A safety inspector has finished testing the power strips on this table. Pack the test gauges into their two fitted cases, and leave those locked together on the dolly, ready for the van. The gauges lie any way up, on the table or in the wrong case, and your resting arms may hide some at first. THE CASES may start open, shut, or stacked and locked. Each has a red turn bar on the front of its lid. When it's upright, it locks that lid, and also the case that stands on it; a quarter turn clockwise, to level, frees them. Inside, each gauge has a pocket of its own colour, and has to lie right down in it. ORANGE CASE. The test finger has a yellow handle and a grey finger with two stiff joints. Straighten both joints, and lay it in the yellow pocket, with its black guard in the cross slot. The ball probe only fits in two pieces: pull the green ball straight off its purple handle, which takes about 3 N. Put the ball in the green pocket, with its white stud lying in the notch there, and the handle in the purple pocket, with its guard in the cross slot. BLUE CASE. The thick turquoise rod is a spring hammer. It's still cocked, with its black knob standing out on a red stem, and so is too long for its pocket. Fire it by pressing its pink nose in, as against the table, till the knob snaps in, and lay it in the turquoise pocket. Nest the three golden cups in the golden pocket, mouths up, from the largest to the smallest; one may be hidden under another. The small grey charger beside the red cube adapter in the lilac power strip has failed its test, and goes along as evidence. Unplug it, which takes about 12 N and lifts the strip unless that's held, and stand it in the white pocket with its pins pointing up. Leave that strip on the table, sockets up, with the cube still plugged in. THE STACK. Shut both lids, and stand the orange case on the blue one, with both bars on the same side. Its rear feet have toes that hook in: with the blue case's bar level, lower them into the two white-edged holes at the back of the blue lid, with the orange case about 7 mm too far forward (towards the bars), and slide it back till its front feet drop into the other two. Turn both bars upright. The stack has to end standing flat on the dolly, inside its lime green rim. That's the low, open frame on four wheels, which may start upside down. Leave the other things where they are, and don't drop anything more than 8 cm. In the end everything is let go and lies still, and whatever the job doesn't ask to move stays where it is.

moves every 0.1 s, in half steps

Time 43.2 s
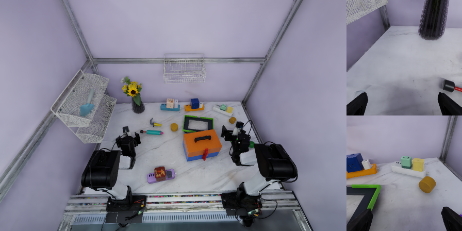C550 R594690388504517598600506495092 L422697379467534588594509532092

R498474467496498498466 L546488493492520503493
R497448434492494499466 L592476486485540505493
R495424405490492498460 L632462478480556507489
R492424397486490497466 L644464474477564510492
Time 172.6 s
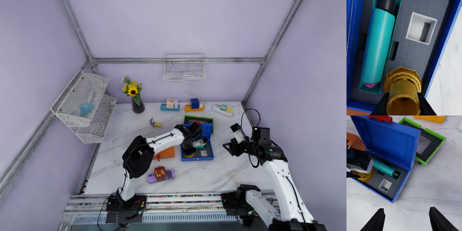C550 R573671349456569558584508554060 L525702350525596508529500404035

L499518502
L497512501
L497508503
L497508503
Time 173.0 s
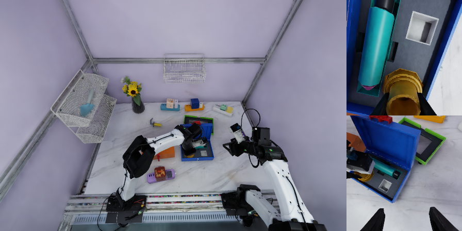C550 R573671349456569558584508554060 L525703350525596508529500404035

L497508501
L497508501
L497506501
L497504501
hold
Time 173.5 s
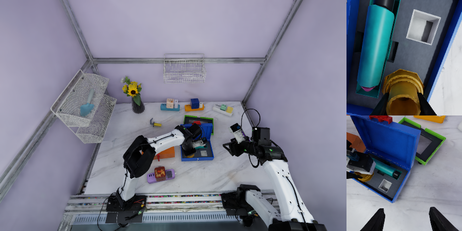C550 R573671349456569558584508554060 L525704350525597508529500404035

hold
hold
L498500499500500500514
L498500499500500500513
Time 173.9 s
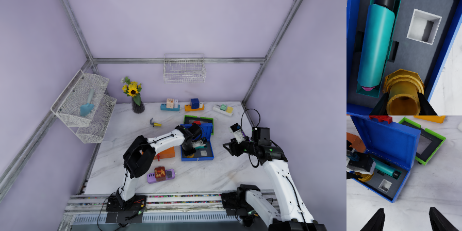C550 R573671349456569558584508554060 L524704350524597508529501404042

R498500499 L498500499500500500511
R496502498
R485506494502492501500 L496470500
R472510489503486499500 L492444499
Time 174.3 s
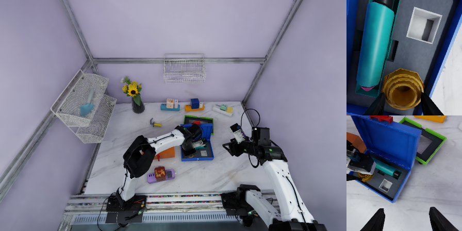C550 R572672348455569557583509555060 L524704349523597507529500404047

R448518479503474499500 L476422486491496494496
R430520471504466500500 L464400477486490488500
R408526465506456500496 L438402451467482476482
R396530460508450501500 L414410435451472467485
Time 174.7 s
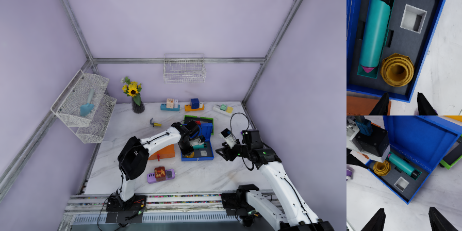C550 R559676342444569546570509571058 L519695346528596501532491406034

R385534458510446502495 L396432417437464464477
R382532461512446503500 L395448403427462462485
R381532464512446503500 L406452397424464458482
R379530468514446503500 L413446395423464456490
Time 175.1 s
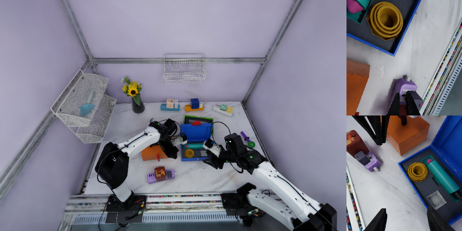C550 R538682332431568524540509591055 L500690334544587478547457423005

R378534470514446503495 L415440396424464454492
R377532469516446504495 L417438395425466452500
R373526468517444507500 L432450407437472457500
R369522466518442509500 L449464419449478462500
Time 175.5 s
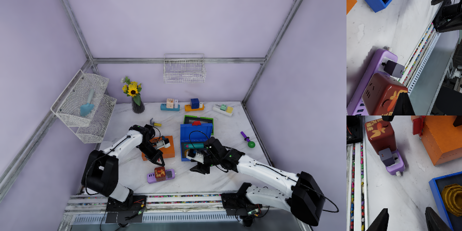C550 R519692324429570501511510599050 L484687322563568462550427453000

R365514467519438512500 L478486443467488469500
R358504468519436516500 L495504465481494477500
R395488481518454518500 L505500483492498482500
R438482494515474517500 L507492494495498485500
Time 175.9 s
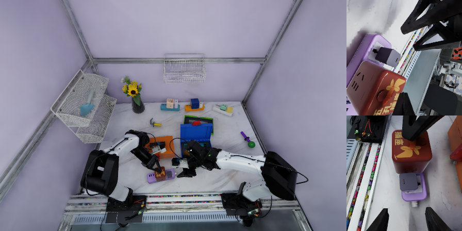C550 R501697318429569484483506598050 L482690316568559457546420461000

R476478501510488513500 L506486500498496488500
R485480505507494509500 L506484500497494490500
R488482504506496507500 L504484500495494491500
R490484504506496507500 L505484498495494491500
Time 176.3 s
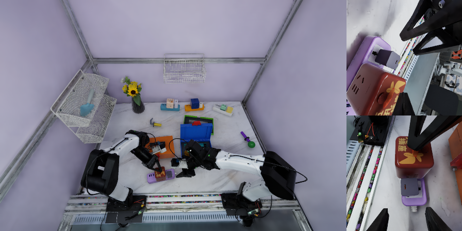C550 R500696318428567483480503598050 L482690317570558458544419461000

R490484504504496506500 L503484497494496493500
R492488503502498505500 L502488496495498496500
R495494502 L500490496
R500500500 L500494496
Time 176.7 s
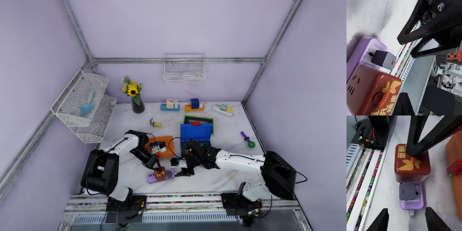C550 R499694318426566483479501598050 L483688317572555458542417463000

L499496497
hold
hold
hold
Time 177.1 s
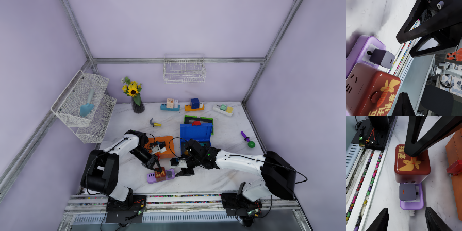C550 R499694318426565483479501598050 L483688316572555457542417464000

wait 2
R488516497 L504508502
R476526497501500498500 L509514499502498501500
R470534499 L512518498
R472534499 L510518496
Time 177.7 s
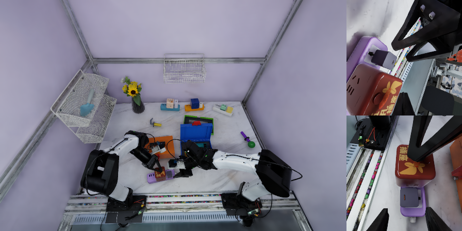C550 R496697317427565481477502597050 L483689316572555458543417464000

R476526505503502499500 L510516497
R477518508 L509514499
R478516506 L509514499
R478516506 L508514497
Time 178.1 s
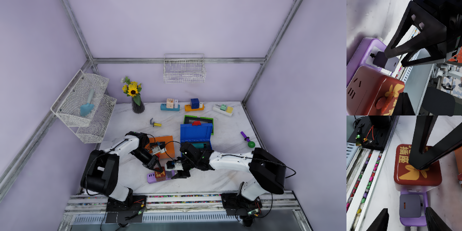C550 R493700317427565481476501597050 L483690317572556459543417464000

R480516507503506499500 L508514497
R480516507503506499500 L506514496
R482514508503506499500 L508514497500498500500
R486512507501506498500 L507512494
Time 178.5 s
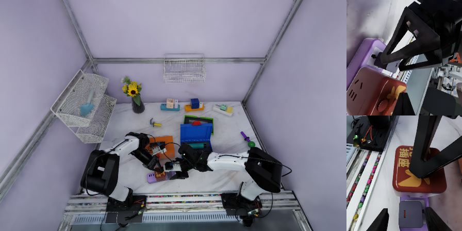C550 R491702316426565481476501597050 L483691317572556460544418464000

R490508509501506498500 L506510496
R492506510502506496500 L505506498
R493506508502506496500 L507506499
R494506509502506496500 L506506496
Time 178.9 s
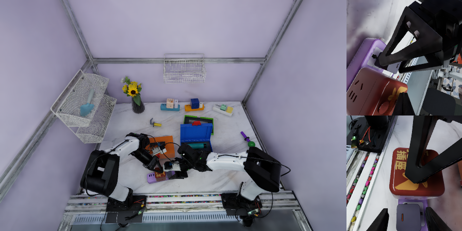C550 R490702317426565482477501597050 L484692316572556460544418464000

R498508506 L505504498
R500506504 L503502499
hold
hold
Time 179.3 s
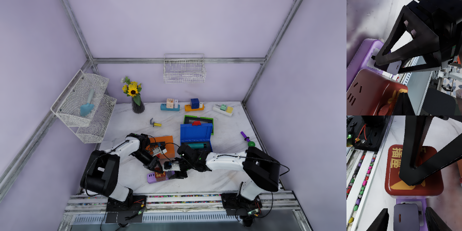C550 R490703318427566483479501598050 L484692316573556460544418464000

hold
hold
R498500499500498500463
R498500499500498500463
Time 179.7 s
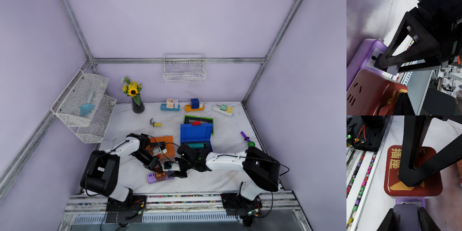C550 R490703318427566483479501598031 L484692316573556460544418464000

R501500498500498500480
R501500498500498500485
R501500498500498500485
R501500498500500500485
L496508498500502504500
R501498498 L491516496501504509500
R499492497500498504490 L488524497502504512500
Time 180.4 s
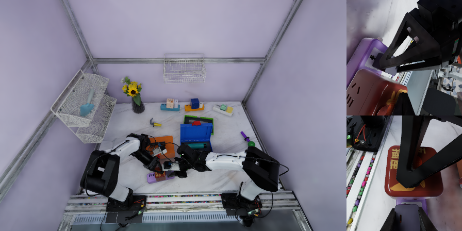C550 R490703318427566483479501598028 L484693316572556460544418464000

R496486498 L484530498502504516500
R494480498499498508490 L484528498503504514500
R492472499500496511490 L486528498503504514500
R492470499500496511490 L485528500503504514500
